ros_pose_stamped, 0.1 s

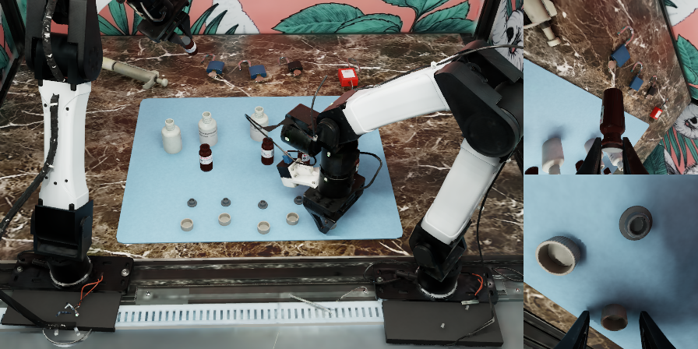R 127 -137 19, -1 -1 -100, 80 -60 0, 46. L 485 163 161, 34 -39 -86, 64 -58 51, 19. Camera -576 -33 862, 69 2 -72, 3 -100 0
right_pose: {position: {x: 0.1270, y: -0.1374, z: 0.0191}, orientation: {x: 0.894, y: 0.448, z: -0.006, w: 0.003}}
right_gripper: {position: 0.0460}
left_pose: {position: {x: 0.4853, y: 0.1627, z: 0.1610}, orientation: {x: 0.884, y: 0.383, z: 0.082, w: 0.255}}
left_gripper: {position: 0.0192}

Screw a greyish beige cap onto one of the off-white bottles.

right_pose: {position: {x: 0.1270, y: -0.1374, z: 0.0191}, orientation: {x: 0.894, y: 0.448, z: -0.005, w: 0.003}}
right_gripper: {position: 0.0463}
left_pose: {position: {x: 0.4002, y: 0.1780, z: 0.1192}, orientation: {x: 0.870, y: 0.460, z: -0.111, w: 0.140}}
left_gripper: {position: 0.0000}
